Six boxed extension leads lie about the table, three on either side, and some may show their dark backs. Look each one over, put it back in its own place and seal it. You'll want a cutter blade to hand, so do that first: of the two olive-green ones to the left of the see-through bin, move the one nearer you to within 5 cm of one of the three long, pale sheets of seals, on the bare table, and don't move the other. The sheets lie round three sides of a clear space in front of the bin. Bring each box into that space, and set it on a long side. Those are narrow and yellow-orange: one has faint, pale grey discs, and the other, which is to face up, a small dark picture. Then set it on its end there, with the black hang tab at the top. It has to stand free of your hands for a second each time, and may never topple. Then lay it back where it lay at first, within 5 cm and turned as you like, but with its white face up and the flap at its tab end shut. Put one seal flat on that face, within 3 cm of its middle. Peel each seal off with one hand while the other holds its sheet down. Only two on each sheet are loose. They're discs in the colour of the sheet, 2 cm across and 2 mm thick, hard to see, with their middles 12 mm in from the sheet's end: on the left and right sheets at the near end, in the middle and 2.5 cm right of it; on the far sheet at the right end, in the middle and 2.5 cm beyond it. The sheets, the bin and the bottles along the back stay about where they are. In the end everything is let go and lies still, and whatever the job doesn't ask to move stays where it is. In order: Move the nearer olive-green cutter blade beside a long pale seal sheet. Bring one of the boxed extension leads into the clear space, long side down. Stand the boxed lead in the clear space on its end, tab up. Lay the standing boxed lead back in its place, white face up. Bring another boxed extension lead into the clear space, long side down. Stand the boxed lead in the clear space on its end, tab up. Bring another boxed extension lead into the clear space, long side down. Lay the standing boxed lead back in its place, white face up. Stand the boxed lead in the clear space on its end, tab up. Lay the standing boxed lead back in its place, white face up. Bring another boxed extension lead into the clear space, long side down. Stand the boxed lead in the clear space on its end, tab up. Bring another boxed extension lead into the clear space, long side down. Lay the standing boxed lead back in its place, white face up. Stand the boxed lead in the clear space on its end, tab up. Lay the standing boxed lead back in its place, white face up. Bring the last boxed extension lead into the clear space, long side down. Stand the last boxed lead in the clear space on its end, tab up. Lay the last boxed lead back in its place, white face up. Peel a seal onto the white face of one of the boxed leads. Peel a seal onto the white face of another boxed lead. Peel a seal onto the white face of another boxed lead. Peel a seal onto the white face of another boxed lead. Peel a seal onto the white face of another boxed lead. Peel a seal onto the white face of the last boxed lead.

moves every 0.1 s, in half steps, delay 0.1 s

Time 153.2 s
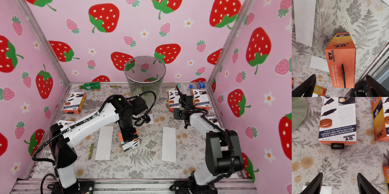C551 R553702378502582558600500495061 L474678335497600506530507405089

L487450508532574534500
L490460513531576538500
L488472516528574546500
L489482514526574549500
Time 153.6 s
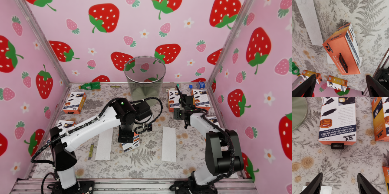C551 R553702378502582558600500495061 L473673334486596522493522403089

L494484515525574554500
L500488517525572554500
L502490517525572556500
L504496518526570559500
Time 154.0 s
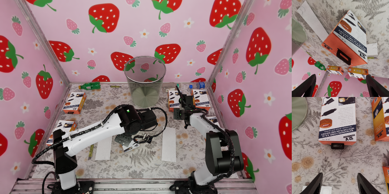C551 R553702378502582558600500495061 L473670334476588540454526415089

L504504518525568564500
L508510516523564562500
L510512513521560558500
L508512509517550550500
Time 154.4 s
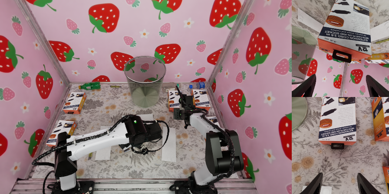C551 R553702378502582558600500495061 L474670334469576557423516438089

L506510505513542542500
L505506504510528530500
L502504504507520520500
L501500506506512512500
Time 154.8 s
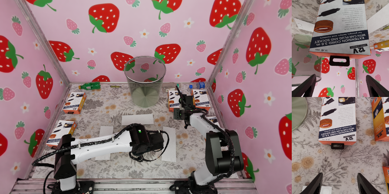C551 R553702378502582558600500495061 L475672333468568566411503455089

L498502506506508509500
L498498506505506506500
L499498504505504506500
L499498504504504505500
